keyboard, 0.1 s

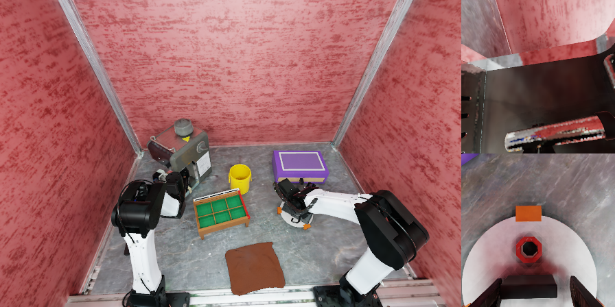R 275 771 415, 33 87 38, 80 -5 -59, 61. L -233 691 599, -8 14 99, 18 -97 15, 0. Camera 803, -1 71 70, 100 2 0

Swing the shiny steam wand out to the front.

R> a4 r14 w4 i1 q1 j1 L> a3 s1 e2
